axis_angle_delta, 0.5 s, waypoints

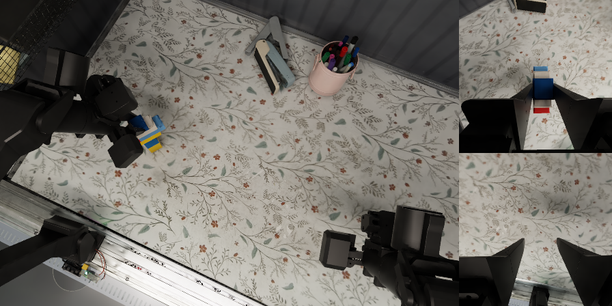R 241 -243 132, 24 6 -97, 23 -97 0, 53. L 284 280 152, 41 -29 -86, -58 -82 0, 27. Camera 152 4 743, 25 11 -96, 41 -91 0

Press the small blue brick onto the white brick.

right position: 0.1 9.2 -1.2; rotation: 0.11 -0.44 0.89 20.0; gripper: 5.3
left position: -2.8 1.8 1.7; rotation: 0.08 0.06 1.00 6.0; gripper: 5.4
